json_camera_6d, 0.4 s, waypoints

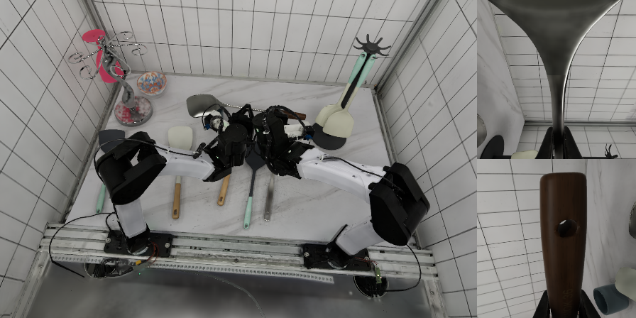R 112 -141 836, 15 -68 72, -8 71 70, 22. L 28 -155 844, 22 -83 51, 2 -52 -85, 8. Camera 867, 3 -51 -86
{"right": {"position": [0.112, -0.141, 0.836], "rotation": [0.985, 0.164, -0.048, -0.085, 0.713, 0.696], "gripper": 0.022}, "left": {"position": [0.028, -0.155, 0.844], "rotation": [-0.976, -0.195, 0.101, 0.016, -0.520, -0.854], "gripper": 0.008}}

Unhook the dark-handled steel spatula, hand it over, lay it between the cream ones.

{"right": {"position": [0.112, -0.140, 0.837], "rotation": [0.988, 0.140, -0.071, -0.053, 0.723, 0.688], "gripper": 0.050}, "left": {"position": [0.026, -0.155, 0.847], "rotation": [-0.976, -0.203, 0.077, 0.042, -0.524, -0.851], "gripper": 0.000}}
